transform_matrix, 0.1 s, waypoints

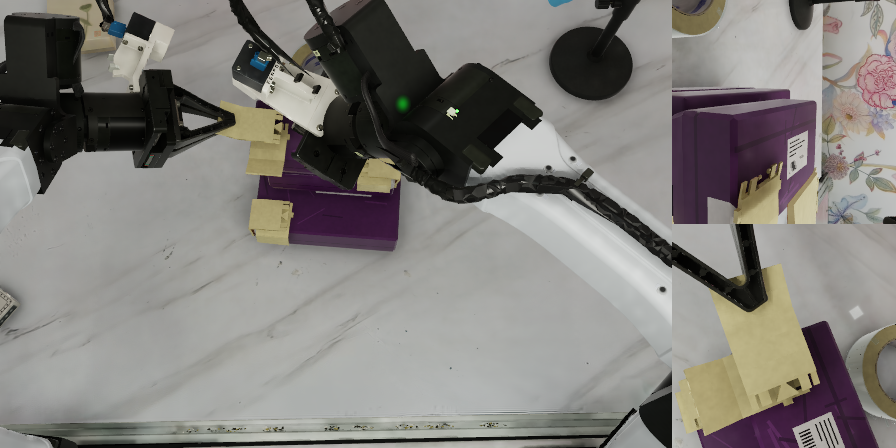R 338 28 226, 40 49 -78, 87 -46 16, 0. L 364 115 192, 22 -89 -41, -5 -43 90, 2. Camera -1 5 851, 35 -1 -94, -2 -100 0
right matrix: 0.276 0.875 0.399 0.338 0.745 -0.457 0.486 0.028 0.607 0.163 -0.778 0.226; gripper: 0.000
left matrix: 0.975 -0.046 0.215 0.364 0.176 -0.425 -0.888 0.115 0.132 0.904 -0.407 0.192; gripper: 0.002

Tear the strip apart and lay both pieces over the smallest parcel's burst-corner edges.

right matrix: 0.237 0.890 0.391 0.340 0.721 -0.430 0.543 0.034 0.652 0.153 -0.743 0.233
left matrix: 0.975 -0.052 0.216 0.365 0.175 -0.416 -0.892 0.113 0.136 0.908 -0.396 0.194; gripper: 0.000
